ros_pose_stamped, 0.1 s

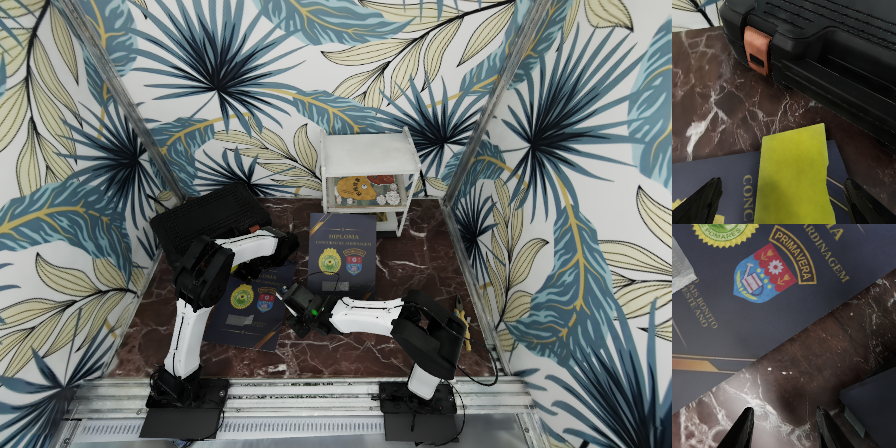R 201 34 51, 31 42 -85, 77 -63 -3, 46. L 374 242 61, 23 77 -59, 96 -27 2, 85. Camera -116 -67 895, 63 -1 -78, 2 -100 3
right_pose: {position: {x: 0.2010, y: 0.0344, z: 0.0508}, orientation: {x: -0.871, y: -0.410, z: -0.239, w: 0.128}}
right_gripper: {position: 0.0458}
left_pose: {position: {x: 0.3743, y: 0.2419, z: 0.0613}, orientation: {x: -0.709, y: -0.542, z: -0.364, w: 0.266}}
left_gripper: {position: 0.0852}

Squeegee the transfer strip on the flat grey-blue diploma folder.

right_pose: {position: {x: 0.2010, y: 0.0344, z: 0.0508}, orientation: {x: -0.871, y: -0.410, z: -0.238, w: 0.128}}
right_gripper: {position: 0.0448}
left_pose: {position: {x: 0.3763, y: 0.2401, z: 0.0566}, orientation: {x: -0.711, y: -0.540, z: -0.364, w: 0.264}}
left_gripper: {position: 0.0860}
